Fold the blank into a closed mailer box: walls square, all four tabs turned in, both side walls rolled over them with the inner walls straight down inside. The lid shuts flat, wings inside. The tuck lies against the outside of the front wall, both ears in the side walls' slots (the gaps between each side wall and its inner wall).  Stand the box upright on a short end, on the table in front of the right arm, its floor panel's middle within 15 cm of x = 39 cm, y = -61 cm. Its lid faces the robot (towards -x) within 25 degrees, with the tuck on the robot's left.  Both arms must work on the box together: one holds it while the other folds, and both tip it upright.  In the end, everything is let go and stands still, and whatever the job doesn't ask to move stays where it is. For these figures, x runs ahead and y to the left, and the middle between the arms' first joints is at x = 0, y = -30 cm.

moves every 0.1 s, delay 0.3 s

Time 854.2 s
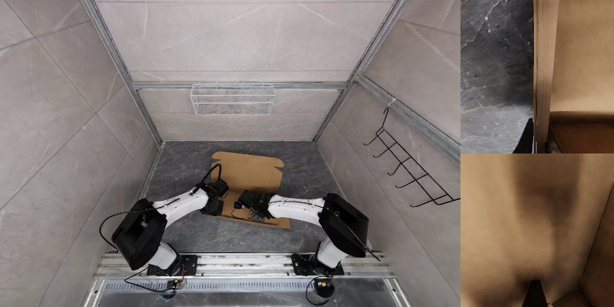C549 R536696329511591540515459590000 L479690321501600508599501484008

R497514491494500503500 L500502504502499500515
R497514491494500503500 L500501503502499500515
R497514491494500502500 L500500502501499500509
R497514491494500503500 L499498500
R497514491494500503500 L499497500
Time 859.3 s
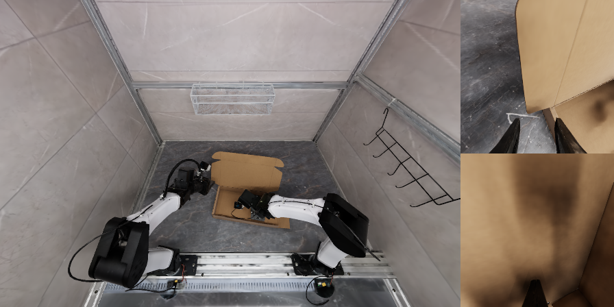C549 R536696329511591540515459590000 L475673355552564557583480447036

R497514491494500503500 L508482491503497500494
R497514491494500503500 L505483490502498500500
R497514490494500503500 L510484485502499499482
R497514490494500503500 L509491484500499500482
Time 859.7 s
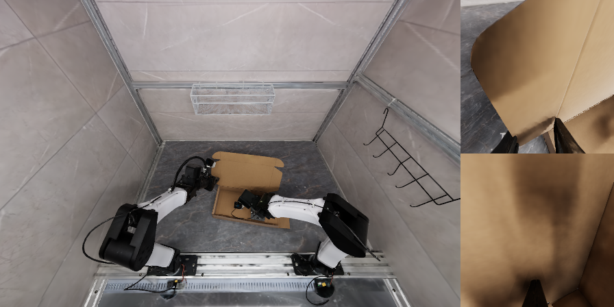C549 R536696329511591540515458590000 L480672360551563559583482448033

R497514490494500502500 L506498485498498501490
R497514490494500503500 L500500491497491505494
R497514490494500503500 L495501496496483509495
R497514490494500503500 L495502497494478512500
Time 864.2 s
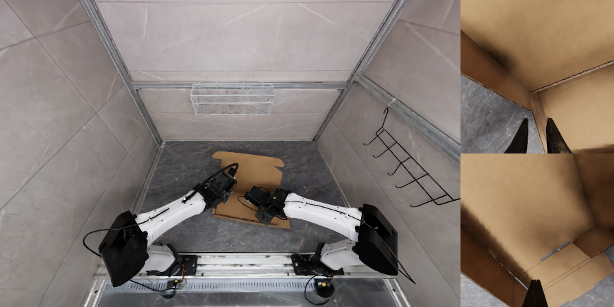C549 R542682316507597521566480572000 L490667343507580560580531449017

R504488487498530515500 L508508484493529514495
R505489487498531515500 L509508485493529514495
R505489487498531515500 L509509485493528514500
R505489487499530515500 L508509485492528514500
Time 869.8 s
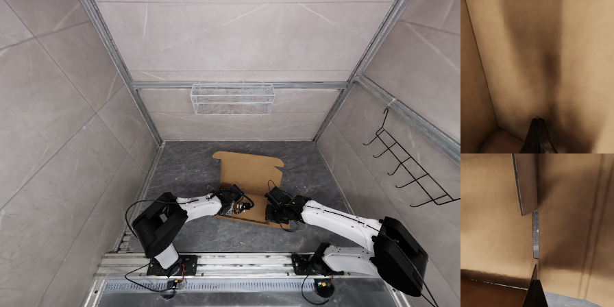C549 R549690314483597515597519483000 L497695335505591542488542410000

R537492480496497510509 L492522482491503503500
R536494478495496512506 L492522482491502503500
R526495478496493511519 L492522482491502503500
R518500478495492510521 L492522482491503503500
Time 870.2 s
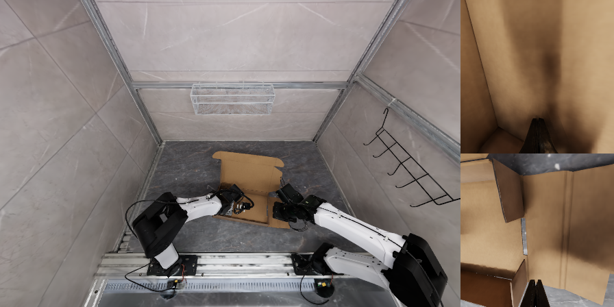C549 R558684316478596520595526480007 L497695335505591542488542410000

R513503479495492509511 L492522482491503503500
R510504480495493508500 L492522482491503503500
R507504482496493507500 L492522482491502503500
R505503484496494506500 L492522482491502503500
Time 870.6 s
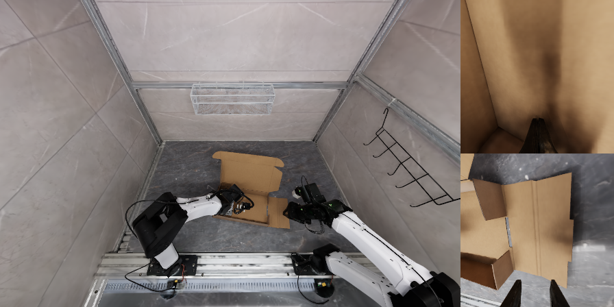C549 R568680314468592521591536479029 L497695335505591542488542410000

R504504485497494506500 L492522482491503503500
R503503486497495506500 L492522482491503503500
R503503487497496506500 L492522482491503503500
R502503487497496505500 L492522482491502503500
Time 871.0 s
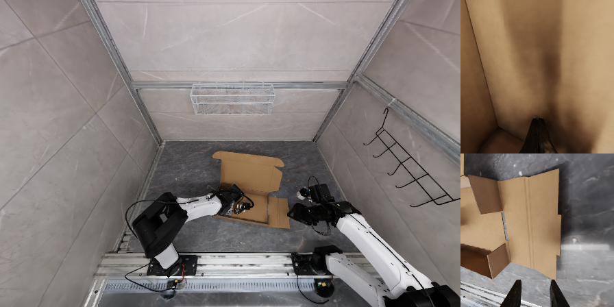C549 R572679312463591519589541481029 L497695335505591542488542410000

R499503488497496504500 L492522482491502503500
R497504489497497503500 L492522482491503503500
R496504490497498503500 L492522482491503503500
R496504491497498503500 L492522482491503503500
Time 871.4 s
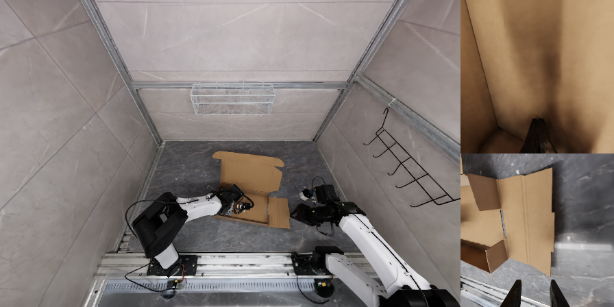C549 R575679311459589519588544482029 L497695335505591542488542410000

R496504492497499503500 L492522482491502503500
R497504492497499502500 L492522482491502503500
R497504493497500502500 L492522482491503503500
R498504494 L492522482491503503500
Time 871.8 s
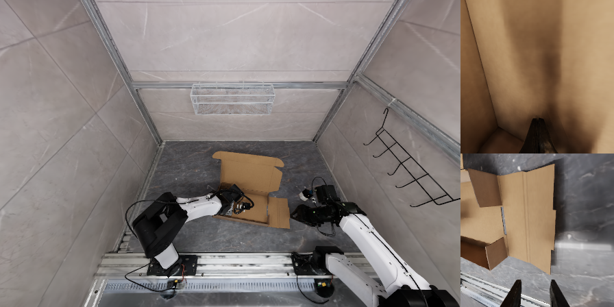C549 R574679310458589518588544484029 L497695335505591542488542410000

R499502497 L492522482491503503500
L492522482491502503500
L492522482491502503500
L492522482491503503500
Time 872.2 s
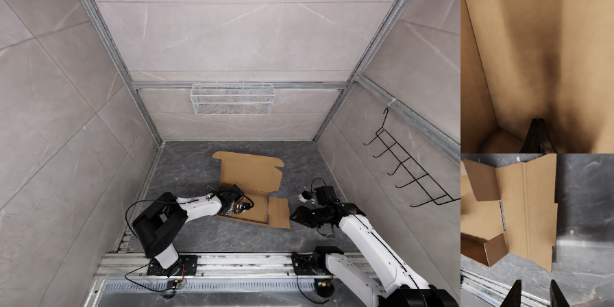C549 R574680309457589515587546483029 L497695335505591542488542410000

R499513501 L492522482491503503500
R498526501 L492522482491503503500
R497537502 L492522482491502503500
R496539507 L492522482491502503500
R494524513505501500500 L492522482491503503500
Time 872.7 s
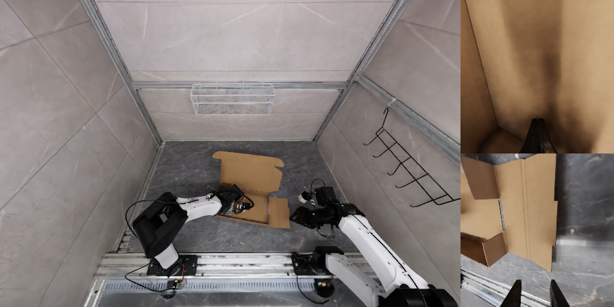C549 R573682308456589515587546483029 L497695335505591542488542410000

R492510516506501500500 L492522482491503503500
R488499518507501499500 L492522482491503503500
R485498515505501499500 L492522482491502503500
R487495511503502499489 L492522482491502503500
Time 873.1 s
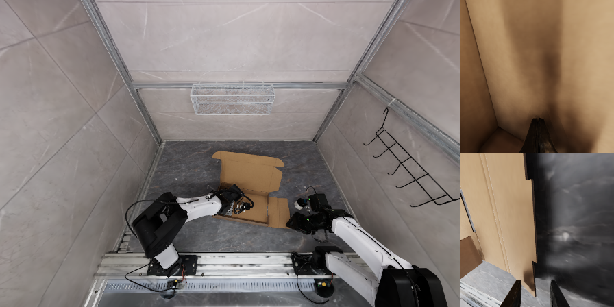C549 R572694305456589511587545481029 L497695335505591542488542410000

R491491510502503499489 L492522482491503503500
R492486510501504499482 L492522482491503503500
R490481512502503499488 L492522482491503503500
R493483512503503499488 L492522482491502503500
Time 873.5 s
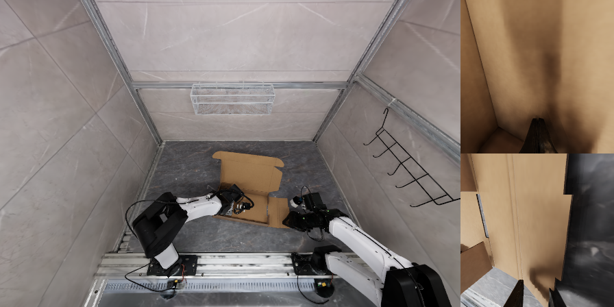C549 R568693307455588513587546485022 L497695335505591542488542410000

R499491508502503497500 L492522482491502503500
R501496506501503498500 L492522481491503503500
R501496506501503498500 L491522481491503503500
R501496506501503498500 L491522481491503503500
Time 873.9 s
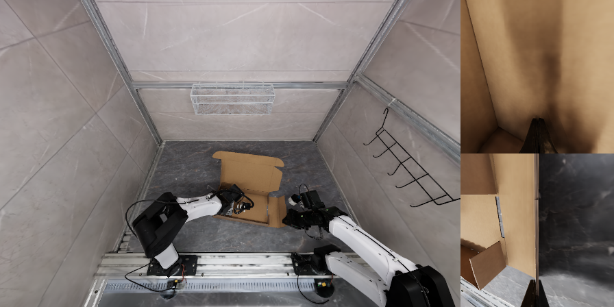C549 R565690309455588514587547485002 L497695335505591542488542410000

R500488507500503491499 L491522481491503503500
R498480507499503485499 L491522481491502503500
R494475507498503480499 L491522481491502503500
R491476508498504478499 L491522481491502503500
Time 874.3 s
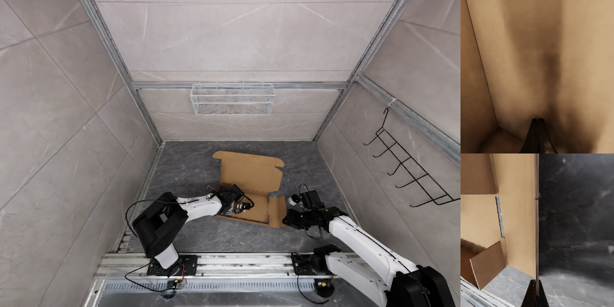C549 R565689309456589514587546485001 L497695335505591542488542410000

R488481508497504477499 L491522481491503503500
R487483507498504476499 L491522481490503503500
R485487507498504476499 L491522480490503503500
R484489507498504476499 L491522480490502503500
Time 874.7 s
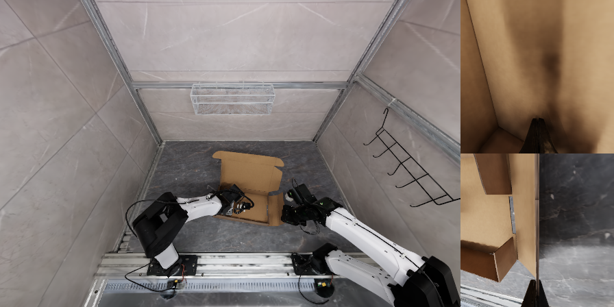C549 R561681310473596511595529484001 L497695336505590543488543410000

R492494505499504482499 L491522480490502503500
R494496504499504483499 L491522480490502503500
R496497504499504484499 L491522479489503504500
R493497505499503483499 L490522479489503504500
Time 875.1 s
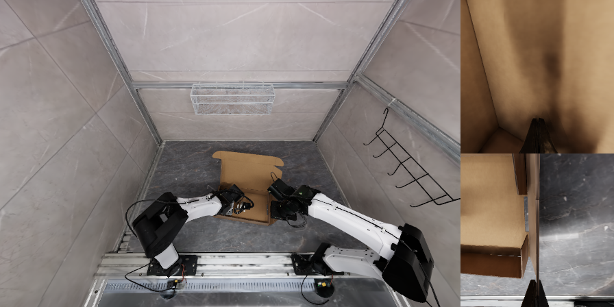C549 R553676312494600508599507485001 L497695336505590543488543411000

R497497504500503488499 L490522480489502503500
R499498503500504489499 L491522480490502503500
R499498502500504490499 L491522480490502503500
R497498503500503490499 L491522479489503503500
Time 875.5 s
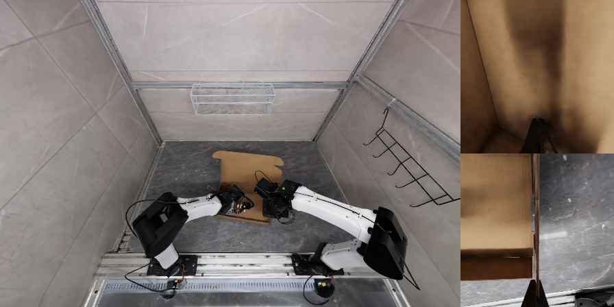C549 R549676313507600506599493485001 L497695336506590543488544411000

R495498503501503491499 L490522479489502504500
R494498504501503492499 L490522479489502504500
R492498504501503493499 L490522479489502503500
R493498504501503495499 L491522480490502503500
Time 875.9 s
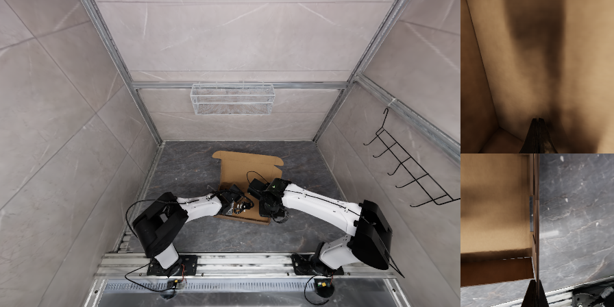C549 R547676313517598504598484485001 L498695336506590543488544411000

R494498504502503498499 L491522480489502503500
R494498504502503500499 L491522479489502503500
R494498504502503501499 L490522479489502504500
R495498504502503501499 L491522479489502503500
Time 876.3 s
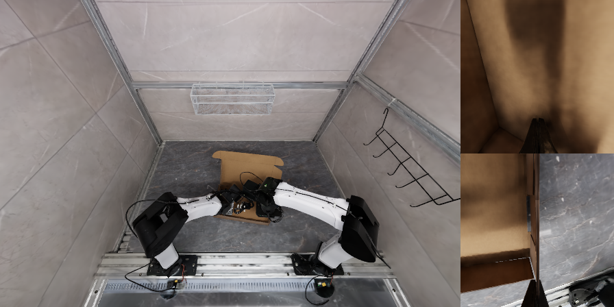C549 R547676313525597503596475485001 L497695336506590543488544411000

R495498505502503501499 L491522480489502503500
R495499504502502501499 L491522479489502503500
R495499504502502501499 L491522479489503503500
R496500504502502502499 L491522479489503503500
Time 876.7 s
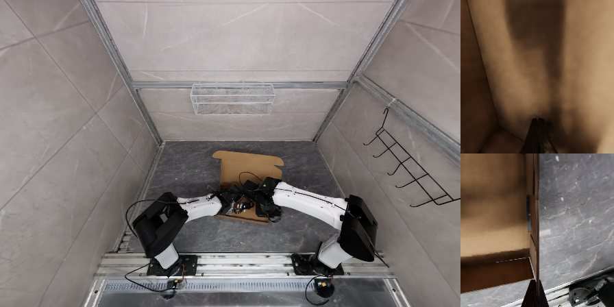C549 R546676313526597503596475485001 L497695336506590544488544411000

R496500505502501502499 L491522478489503503500
R497500504502501502499 L491522478489502503500
R498500504 L491522478489502503500
R498500503 L491522478489503503500
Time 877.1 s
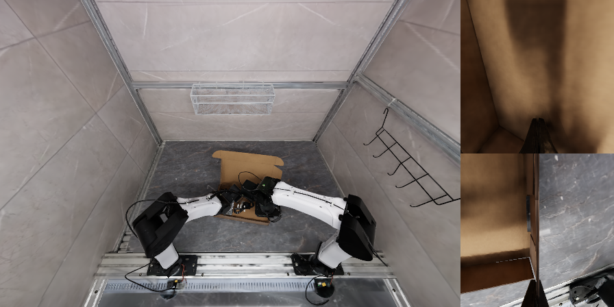C549 R546675313526596502595474484001 L497695336506590544488544411000

R498500503 L491522478488503503500
R498500503 L491522478488503503500
R498500503 L491522478488503503500
R498500502 L491522478488503503500
R498500502 L491522478488502503500
R498500502 L491522478488503503500
R498500502 L491522478488503503500
R498500502 L491522478488503503500
R498500502 L491522477488503503500
R498500502 L491522477488503503500
R499500502 L491522478488502503500
R499500502 L491522478488502503500
R499500502 L491522477488503503500
R499500502501500501523 L491522477488503503500
R499500502501500501523 L491522477488503503500
R502500499500498499516 L491522478488503503500
R512500490495496494500 L491521478488503503500
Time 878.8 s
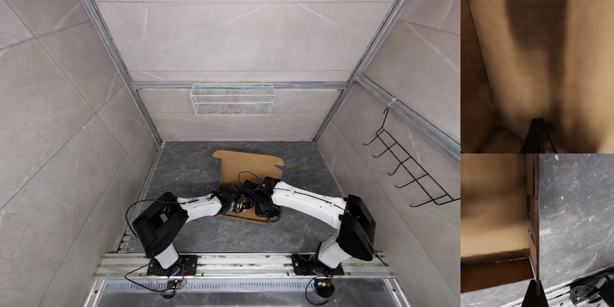C549 R545676313525597503595476482004 L497695336506589544488545411000

R515500487493496493500 L491522478489503503500
R515500487493496493500 L491522478489502503500
R512501488494496498510 L491522478488502503500
R509503489496497504510 L491521478488503503500
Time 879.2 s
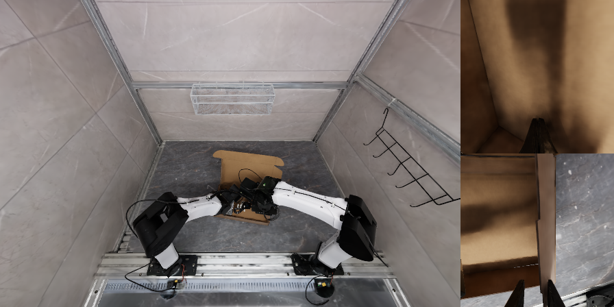C549 R541676317519598509596484478023 L497695336506589544488545411000

R504504491498498510516 L491522478488503503500
R499505494499499515511 L491522478489503503500
R481506498500499519514 L491522477488502503500
R467508501500498521508 L491522478488502503500
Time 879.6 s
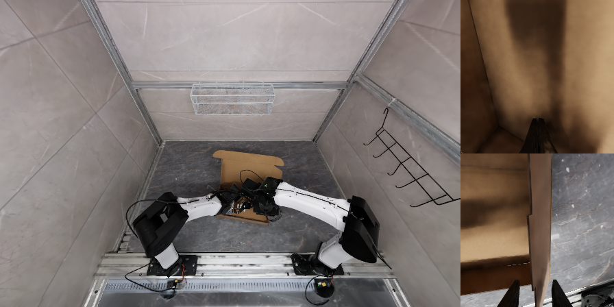C549 R543676316518598509597484481035 L497695336506589544488545411000

R465517502500498519500 L491522478489503503500
R471524501500498516500 L491522477488503503500
R482527498499499511500 L491522478488503503500
R488525498498499507500 L491522478488503503500
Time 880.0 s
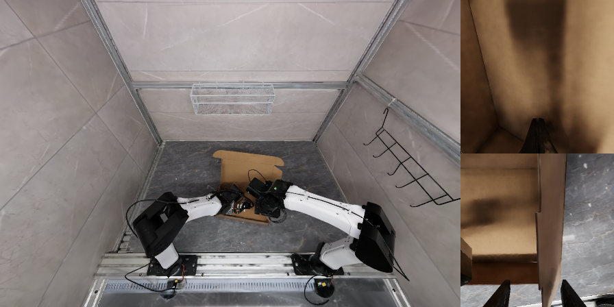C549 R539676316501599511598501480051 L497695336506589544488545411000

R493497498498499501500 L491521478489502503500
R496472497497499495500 L491521478489502503500
R513473494496499492500 L491521478488503503500
R531487489495499490500 L491522477488503503500
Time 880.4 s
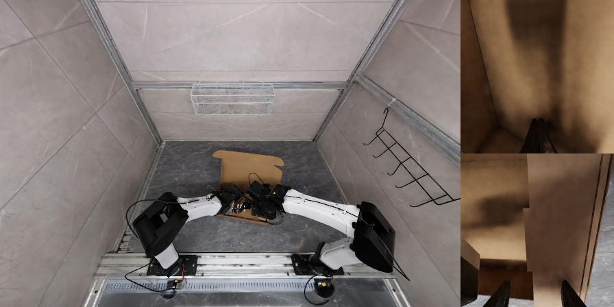C549 R536682317492599512598510481051 L497695336506589544488545411000

R552507480493500486500 L491521478489503503500
R548510482493499487500 L491522478488502503500
R530519488495499492500 L491522477488502503500
R514528493497498495500 L491521478489503503500
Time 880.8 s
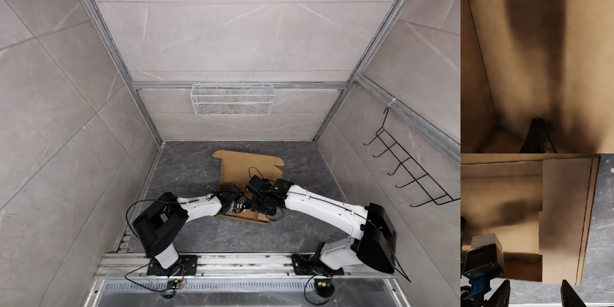C549 R536674318494599513598509481051 L497695336506589544488545411000

R507534494497498496500 L491522478489503503500
R503525497 L491522478488503503500
R501522500499499499492 L491522478488502503500
R502521499499499499492 L491521478489502503500
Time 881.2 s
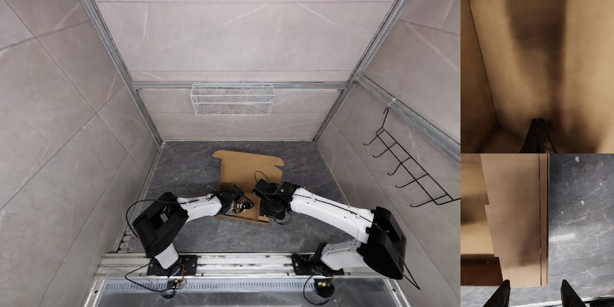C549 R546679314501600509598500481051 L497695336506589544488545411000

R504523497 L491522477488502503500
R504522497498499498500 L491522478488503503500
R504518498498499498500 L491522478488503503500
R505517497498499498480 L491522478488503503500
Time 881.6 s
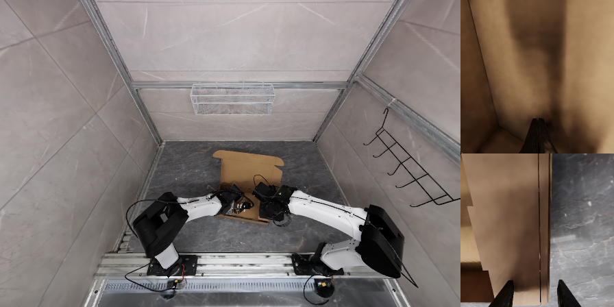C549 R546684314501599510598501481044 L497695336506589544488545411000

R506516497498499498480 L491521477488502503500
R508518496497499497490 L491521477489502503500
R508516496497499498500 L491522478488502503500
R506514496497499498483 L491521478488503503500
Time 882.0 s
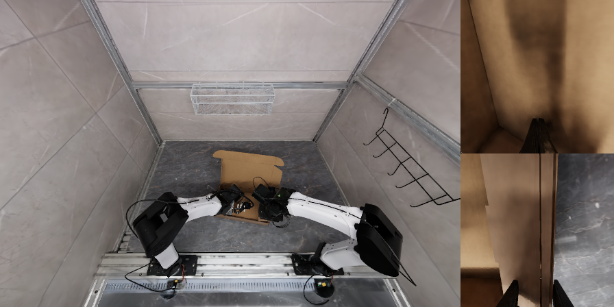C549 R546687314501599511598501481029 L497695336506589544488545411000

R506513495497499498483 L491522478488503503500
R504511494496499498492 L491522477488503503500
R500510495497500500500 L491522477488502503500
R500510495497500500500 L491522478488502503500
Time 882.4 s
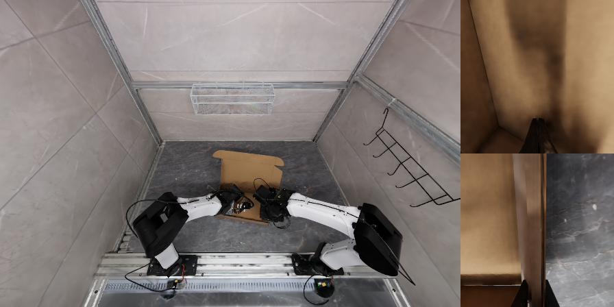C549 R548689314502599511598500482012 L497695336506589544488545411000

R500510495497500500500 L491522478488502503500
R500510495497500500500 L491521478489502503500
R500510495497500500500 L491521477488503503500
R499510495497500500500 L491521478488503503500
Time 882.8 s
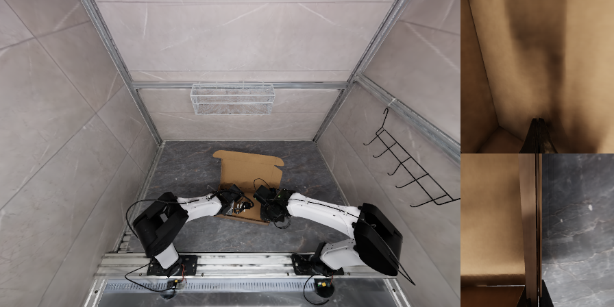C549 R548689314503599511598499482008 L497695336506589544488545411000

R500510495497500500500 L491522477488502503500
R500510496497500500500 L491522477488502503500
R500510496497501500500 L491522477488502503500
R500510495497500500515 L491522478488503503500
R499510495497500500515 L491522478488502503500
R500508495497500500509 L491522477488502503500
R501504496 L491522477488503503500
R501501497 L491522477488503503500
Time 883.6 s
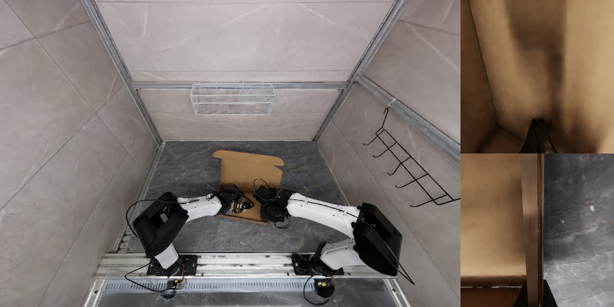C549 R548690315503599511598499482017 L497695336506589544488545411000

R502500498 L491521478488502503500
R502486498 L491522477488502503500
R502472498 L491522477488503503500
R501458499499500499508 L491522478488502503500
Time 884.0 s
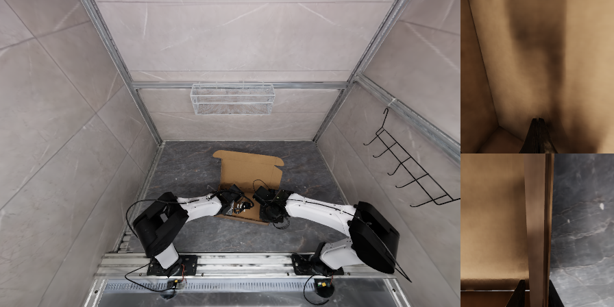C549 R547692314502600509598500482022 L497695336506589544488545411000

R499448501501500501508 L491521478488502503500
R507457509508498502506 L491522477488503503500
R517470514514495503500 L491522477488502503500
R523479521519492503500 L491522477488502503500
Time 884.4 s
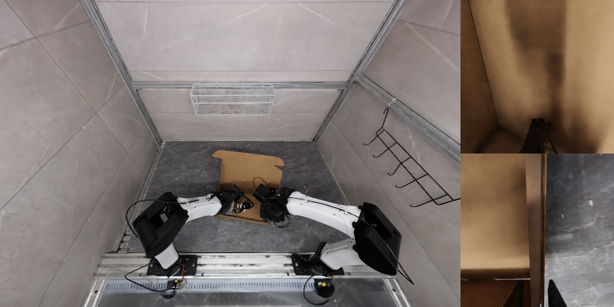C549 R547686314502600508598499482027 L497695336506589544488545411000

R524483528523490503500 L491521478488502503500
R520483533526489504500 L491522478488503503500
R515481538528488505500 L491521478489502503500
R514479539529488505505 L491522477488502503500
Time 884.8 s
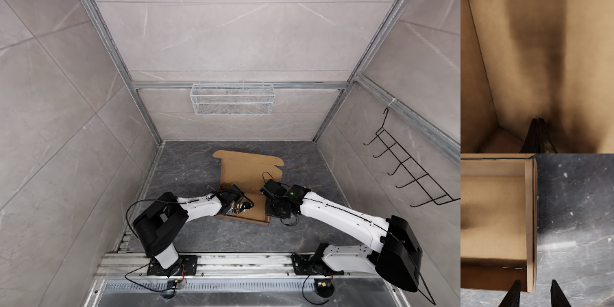C549 R551677317497598518599506485031 L497695336506589544488545411000

R512477541530487505505 L491522478488502503500
R510477539529487505505 L491522478488502503500
R507477536527488505500 L491521478488502503500
R502477531524488505500 L491521477488503503500
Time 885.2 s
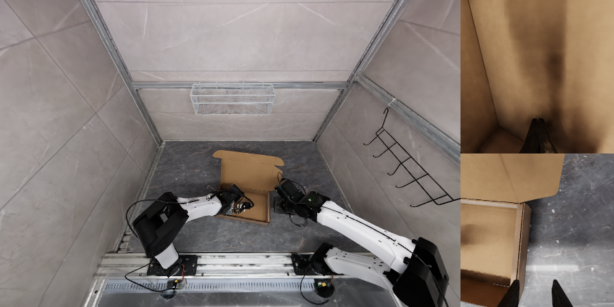C549 R559675325490592538599513495034 L497695336506589544488545411000

R497479524518490504500 L491522477488503503500
R496479521517491504500 L491522478488502503500
R496480519515493504500 L491522477488502503500
R499482517515494504500 L491521478488502503500
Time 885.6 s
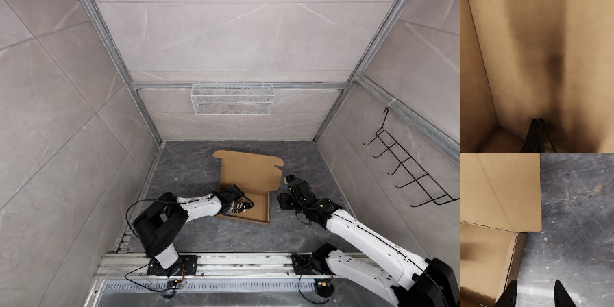C549 R564673332483582554598517505038 L497695336506589544488545411000

R499482517514494504500 L491521478488502503500
R499482517514494504500 L491522478488502503500
R499481516514494504500 L491521477488503503500
R498481515514495504500 L491522477488503503500
